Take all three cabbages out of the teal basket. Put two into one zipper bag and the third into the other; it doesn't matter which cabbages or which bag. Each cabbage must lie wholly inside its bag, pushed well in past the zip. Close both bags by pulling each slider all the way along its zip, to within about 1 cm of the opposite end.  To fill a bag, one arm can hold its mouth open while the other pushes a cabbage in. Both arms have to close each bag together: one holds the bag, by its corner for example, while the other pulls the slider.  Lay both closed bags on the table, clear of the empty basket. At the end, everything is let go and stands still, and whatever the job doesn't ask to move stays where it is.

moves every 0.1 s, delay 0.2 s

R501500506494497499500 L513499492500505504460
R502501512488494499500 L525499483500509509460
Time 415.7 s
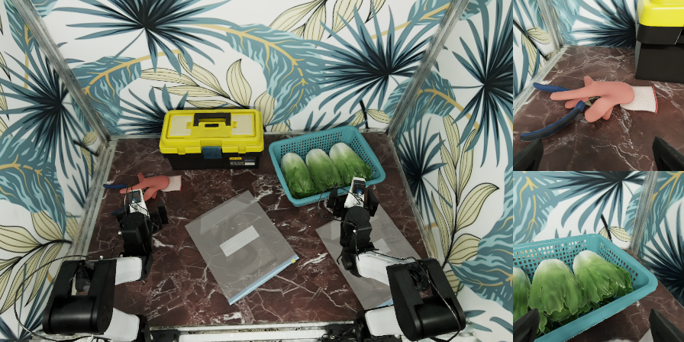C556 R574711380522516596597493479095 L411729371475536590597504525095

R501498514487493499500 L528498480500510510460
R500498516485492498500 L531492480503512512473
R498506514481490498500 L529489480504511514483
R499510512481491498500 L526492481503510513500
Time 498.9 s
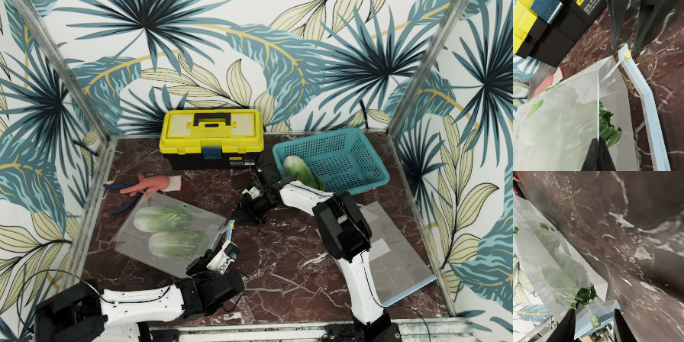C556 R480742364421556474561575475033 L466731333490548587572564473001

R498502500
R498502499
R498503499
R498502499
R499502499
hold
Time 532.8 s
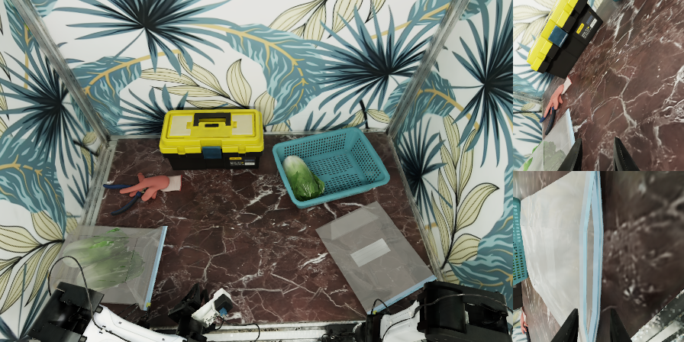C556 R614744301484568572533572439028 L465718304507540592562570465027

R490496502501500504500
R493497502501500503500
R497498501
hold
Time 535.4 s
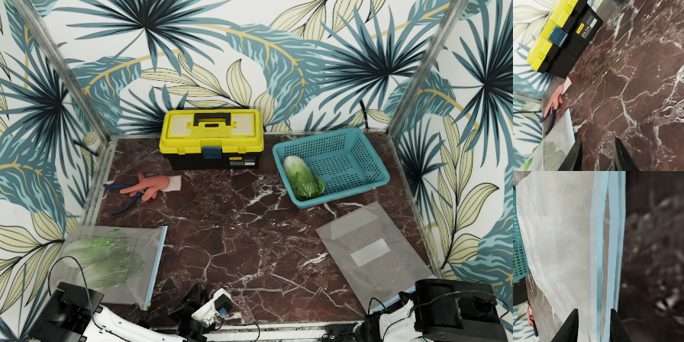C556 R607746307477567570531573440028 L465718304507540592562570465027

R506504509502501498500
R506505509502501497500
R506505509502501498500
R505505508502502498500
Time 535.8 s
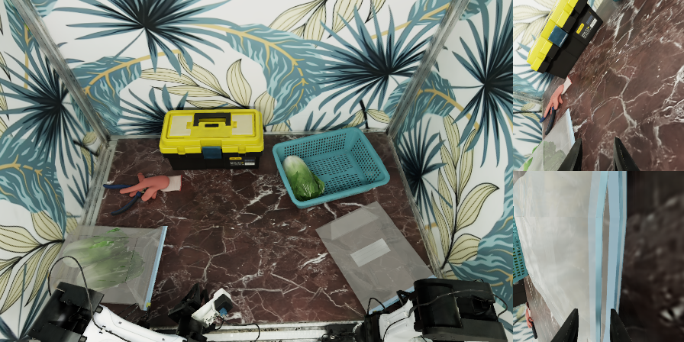C556 R607748309477568570531573439028 L465718304507540592562570465027

R506506508502502498500
R505506507502501498500
R500500500500500500500
R500500500500500500500
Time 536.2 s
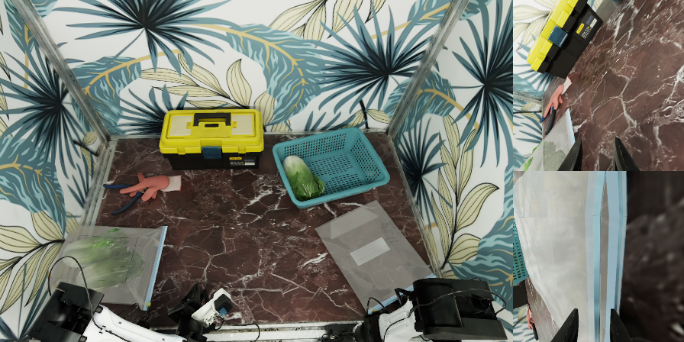C556 R606749311477566571530575440028 L465718304507540592562570465027

hold
hold
R501499500
R501498500
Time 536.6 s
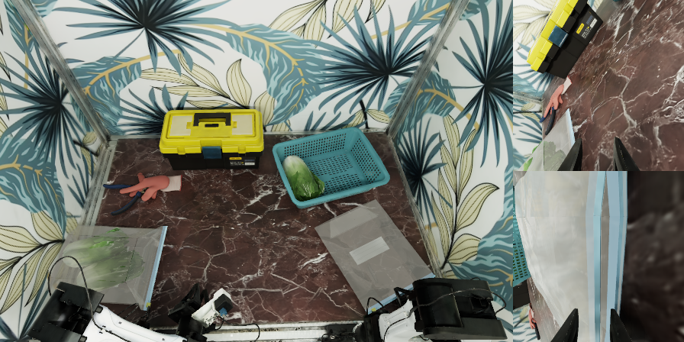C556 R606748311477566572529575440028 L465718304507540592562570465027

R501498500
R501499500
hold
R502500500
R502500500
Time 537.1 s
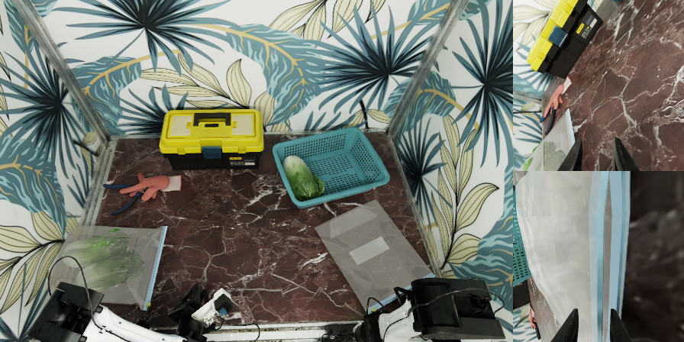C556 R606748311477566571530575440028 L465718304507540592562570465027

R502500500
R502500500
R502500500
R502500500
R502500500
R502500500
R502500500
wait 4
R500500501
R499500503
R500500502500500500472
R499500502500500500472
R499500501500501500488
hold
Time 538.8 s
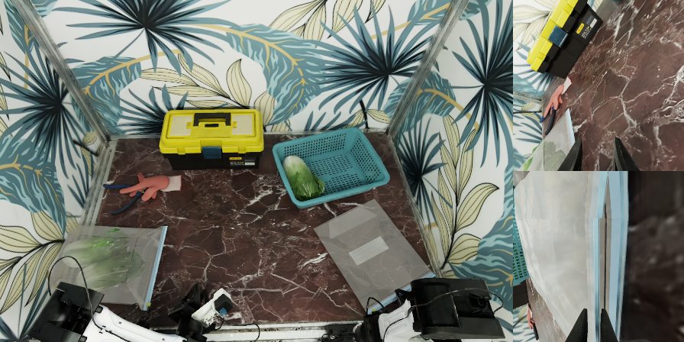C556 R606748311477566571530574440001 L465718304507540592562570465027

R498500502
R498500502
R497500501
R497500501
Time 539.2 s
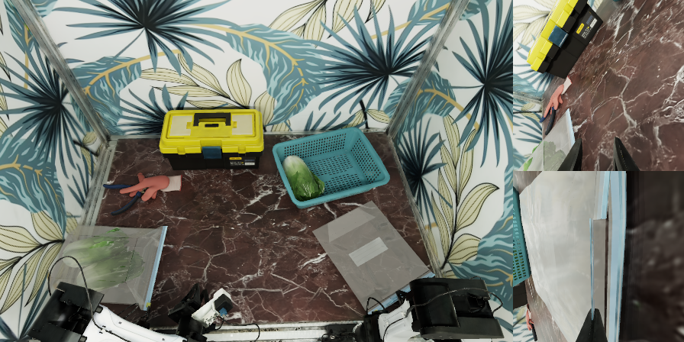C556 R607748311478567571531574440001 L465718304507540592562570465027

R498500501
hold
hold
hold
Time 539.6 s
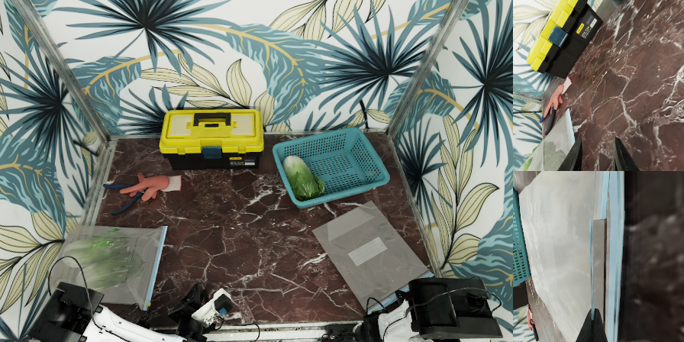C556 R606748311478567571530574440001 L465718304507540592562570465027

R499487502501505500500
R499475504502511499500
R497464506502514500500
R494460508503516502500
R491460509503515506500
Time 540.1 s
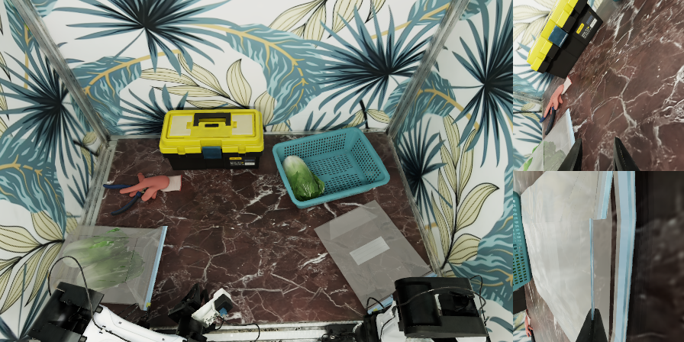C556 R607742312487568572531572438001 L465718304507540592562570465027

R488460509502514507500
R483450512497511507500
R481438514492509505500
R478432514488508504500
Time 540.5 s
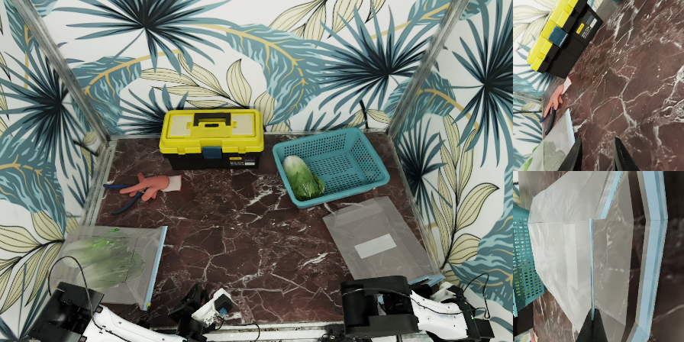C556 R604730314497568573525571434001 L465718304507540592562570465027

R476435511485510506500
R477441507483513507500
R482443505481516506500
R484445504482517502500
